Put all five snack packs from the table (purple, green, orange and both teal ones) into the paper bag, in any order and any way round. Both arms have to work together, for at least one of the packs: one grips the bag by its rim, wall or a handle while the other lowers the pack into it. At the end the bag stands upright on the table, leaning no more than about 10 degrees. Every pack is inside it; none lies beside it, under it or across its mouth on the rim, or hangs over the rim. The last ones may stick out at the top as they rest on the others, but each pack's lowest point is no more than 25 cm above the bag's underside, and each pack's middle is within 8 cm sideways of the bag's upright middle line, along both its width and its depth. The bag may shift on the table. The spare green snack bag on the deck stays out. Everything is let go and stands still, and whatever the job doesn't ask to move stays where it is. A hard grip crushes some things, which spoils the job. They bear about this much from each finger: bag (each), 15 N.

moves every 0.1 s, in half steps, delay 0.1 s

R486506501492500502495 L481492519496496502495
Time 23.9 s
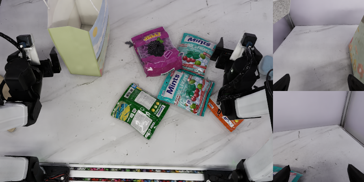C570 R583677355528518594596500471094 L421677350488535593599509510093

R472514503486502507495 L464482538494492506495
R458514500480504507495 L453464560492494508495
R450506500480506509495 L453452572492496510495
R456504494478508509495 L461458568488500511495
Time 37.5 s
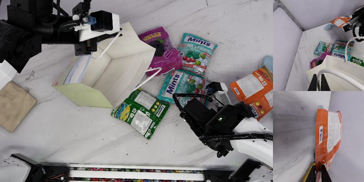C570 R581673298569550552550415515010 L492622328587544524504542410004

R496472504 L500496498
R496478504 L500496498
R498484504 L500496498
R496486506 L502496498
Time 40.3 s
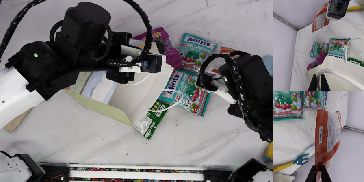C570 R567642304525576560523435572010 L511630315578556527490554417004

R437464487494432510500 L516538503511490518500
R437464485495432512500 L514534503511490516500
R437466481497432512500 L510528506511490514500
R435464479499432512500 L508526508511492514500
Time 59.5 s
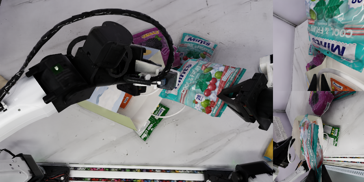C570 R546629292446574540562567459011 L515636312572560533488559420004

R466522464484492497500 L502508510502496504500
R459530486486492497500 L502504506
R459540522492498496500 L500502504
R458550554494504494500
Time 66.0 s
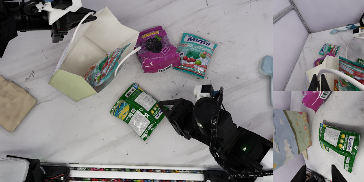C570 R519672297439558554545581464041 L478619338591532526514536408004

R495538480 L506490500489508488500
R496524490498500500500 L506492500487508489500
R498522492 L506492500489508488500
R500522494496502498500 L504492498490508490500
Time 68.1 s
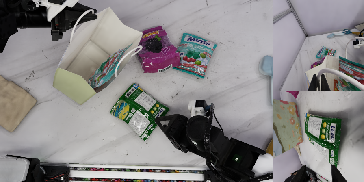C570 R518683290437560549547580462041 L479618337594528520512529405004

hold
hold
hold
hold
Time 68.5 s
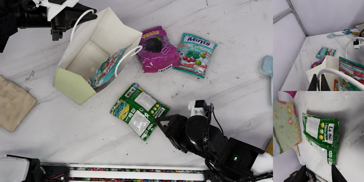C570 R518684290438561549548579461041 L479618337594528521512530405004

hold
hold
R498528504
R494558508
R492562510
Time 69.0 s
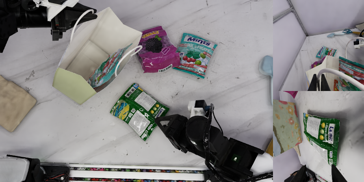C570 R518685290438561549547579462041 L479618338594529521512530405004

R489544513
R477508519509498512500
R465494526509498514500
R459496530506496508500
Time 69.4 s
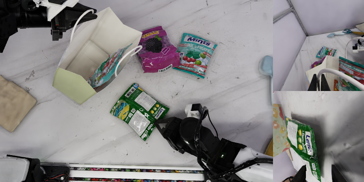C570 R518696291440564549549577459041 L479618338594529521512530405004

R453496532502496506500
R451496532
R465496522500496500495
R480498511500496500495
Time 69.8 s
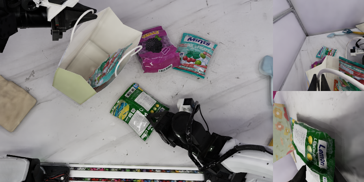C570 R512696296439561550547579461041 L479618338594529521512530405004

R490496504500496500495
R488494505500496500495
R488494505500496500495
R488494505500496500495
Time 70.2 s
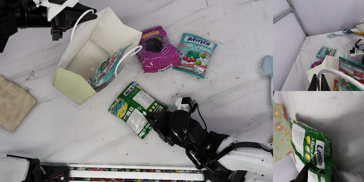C570 R511696297439562550547579460034 L479618338594529521512530405004

R488494505500496500495
R492498502500498500495
R496500500500498500495
R498502500500500500495
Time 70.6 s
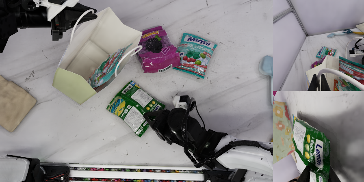C570 R510695297438561549548579461028 L479618338594529521512530405004

R498500500500500500495
R498500502500500500495
R498498502500500502495
R496498502500500502495
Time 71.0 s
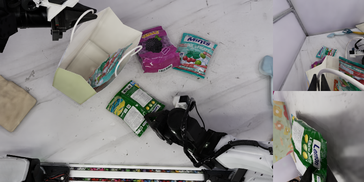C570 R510696297438562549548579461021 L479618338594529521512530405004

R498498502500500500495
R496498504500500502495
R496496504502500502495
R498498502500500500495
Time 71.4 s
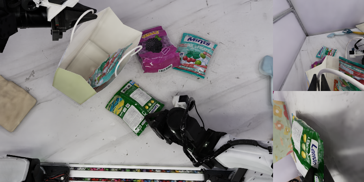C570 R509696297438562548548579461015 L479618338594529521512530405004

R498476502502500502495
R498456502
R518418495
R534388490
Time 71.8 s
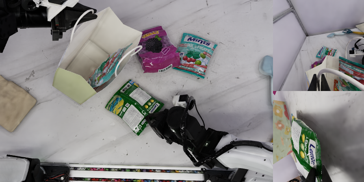C570 R510693297438562548548578461011 L479618338594529521512530405004

R563380479
R585394466496500494500
R570456463489498486500
R544506466485496483500
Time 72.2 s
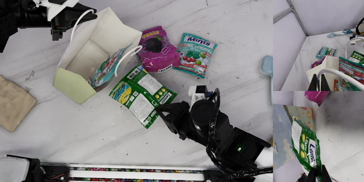C570 R517668297435553555540585466011 L479618338594529521512530405004

R519534473485494483500
R509530482487494489500
R502506490496496496500
R496492496
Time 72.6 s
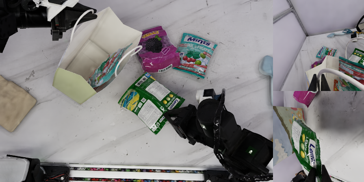C570 R522673294439563549548578460011 L479618338594528521512530405004

R496488500
R496486502504500504500
R496486504504500504500
R496490504
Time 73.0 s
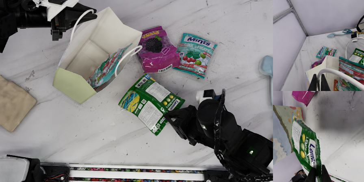C570 R522672293439563548548578460011 L479618338594528521512530405004

R496492504
R496494502
R498496502
R498498502
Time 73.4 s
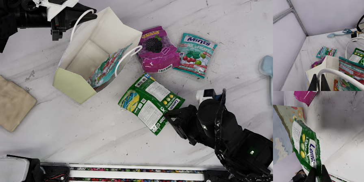C570 R522672293439562549548578460011 L479618338594528521512530405004

R498498502
R498496502
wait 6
R515484513502508496500 L502500500
R531466529506518494500 L504500498
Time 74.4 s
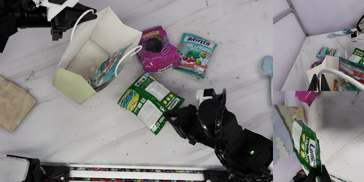C570 R521671294438561549547579461011 L479618338594528521512530405004

R550450538508526490500 L512502493504500504500
R568450539507532484500 L518504489506498506500
R576460531503532480500 L523506485506498508500
R581470522499532476500 L531512481507498512500
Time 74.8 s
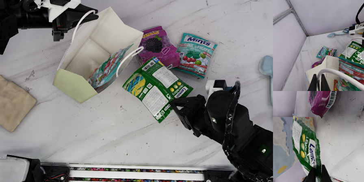C570 R526659300444557560543582462011 L480617336593529521511532406004

R587474514497532474500 L535516482509496514500
R589472510497532474500 L539520480509496518500
R590470502497532474500 L545528478511494520500
R590468494495530476500 L549532478513492521500
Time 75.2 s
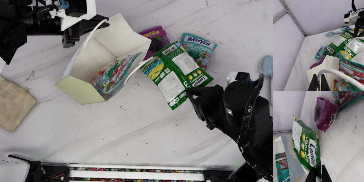C570 R536649304457558569542581458011 L487618331592534521508537408004

R590468490493528476500 L551538478515492523500
R583468480493524476500 L555540479519490527500
R575470472491520478500 L557540481521488529500
R569470467489516480500 L559542481525488529500
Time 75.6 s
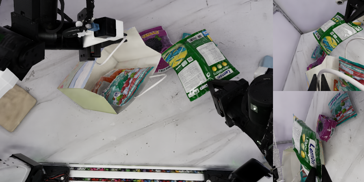C570 R547638304469557576540580456011 L497622323588543522501543410004

R554476459485508483500 L557548485525486529500
R538480452481498485500 L556554489525486531500
R522486449477490485500 L554556493523486531500
R497498442469478489500 L540550504521486525500
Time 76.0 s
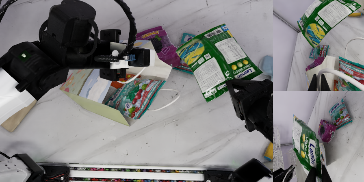C570 R553627299473557577541579456011 L508628314582552525494552415004

R477508437464468492500 L529546517517484521500
R459524434458460494500 L513536529515484515500
R449532434456456494500 L506530534511486512500
R439544441454454496500 L501524532508488508500
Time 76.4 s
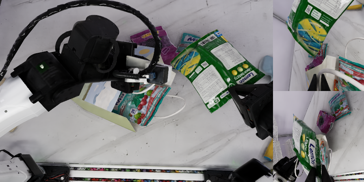C570 R549622293463564567548575454011 L512631312577556530491556417004

R438548449454456496500 L503522528508492506500
R439554471458464496500 L505522526506494506500
R439556489464472496500 L505522524506494506500
R440554509472478499500 L505520520504496506500
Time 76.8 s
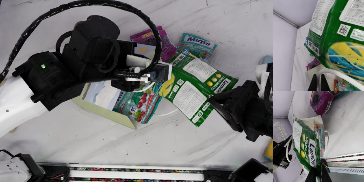C570 R539626289452575546558566453011 L512632313576557533493557418004

R441550521478484501500 L503518514504496506500
R439550531486486505500 L500514508
R438556537488488507500 L498510502
R440562535490488506500 L498506498
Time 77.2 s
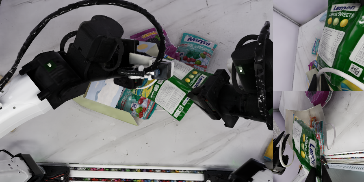C570 R530632295449579535561562451011 L513634316574557536494559419004

R442560535490488508500 L498502494
R443564533492488508500 L500500494
R449562528492490508500 L500502494
R463550516494492506500 L500502494
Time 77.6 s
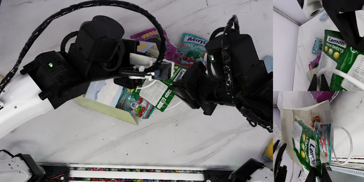C570 R522640302445578531561563452011 L513634316574557536494559420004

R469542511494492504500 L498500494
R472540507494492504500 L498500496
R474544505492492502500 L498500496
R480548501490492500500
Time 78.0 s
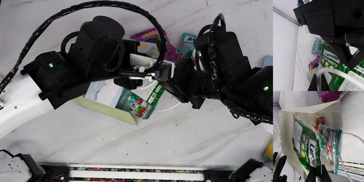C570 R517644306442575531560565454011 L513634316574557536493559420004

R486540495492494500500
R488538491492494500500
R490538490492494500500
R490540490490494500500
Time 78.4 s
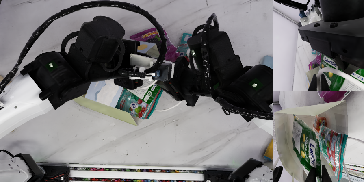C570 R514646308440574531559567455011 L513634316574557536493559420004

R490544492490494498500
R492542490488494499500
R495538488490496496500
R499532486490496496500
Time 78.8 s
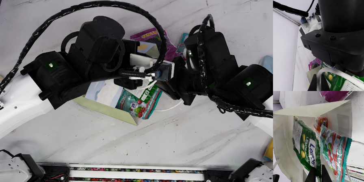C570 R513648309439573530559567456011 L513634316574557536493559420004

R501530484490496496518
R503532482490496496518
R505534482488496495511
R509536480488498493500
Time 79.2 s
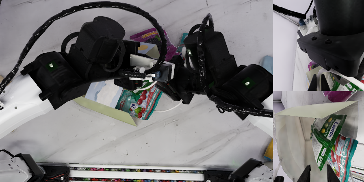C570 R512648309438572530558569457027 L513635315574558535492559420004

R509528484490498492500
R507522486490500494500 L500496502
R506516490492500494500 L500494502
R506514492494500496500 L500494502
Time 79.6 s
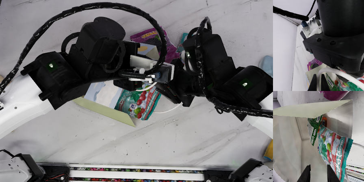C570 R512650308438574528560567455027 L513635315573559535491558419004

R504508496 L500494502
L502494502
L502494502
L500494502
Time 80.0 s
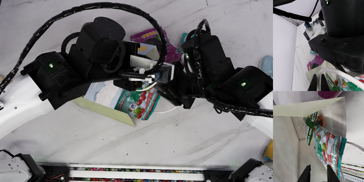C570 R513652307440575526561564454027 L513635315573559535491558419004

R500496502 L500494504
R500496502 L500496502
R500496502 L502496502
R500496502 L502496502
R500496502 L502496502
L502496502
L502496500
R520480493 L502496502
R539466484 L502496502
R559448483504504500500 L502496502
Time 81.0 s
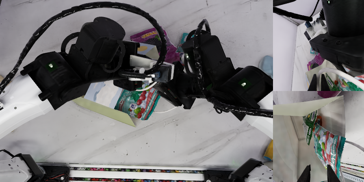C570 R514652306440576525561564453027 L513635315573559535492558419004

R567436487510506500500 L502496500
R553450520518516499500 L502496500
R536474546524526497500 L502496502
R529496571526534495515 L502496502
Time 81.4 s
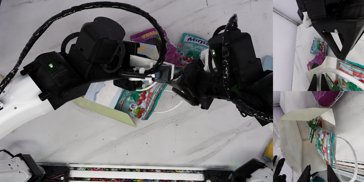C570 R522644306440574532558567453027 L512635315573559535492558419004

R528506591530542495515 L502496500
R533512599530550497508 L492488506498502494500
R535512602532554499500 L481480513496502490500
R534518594528554501500 L461466526489502482500
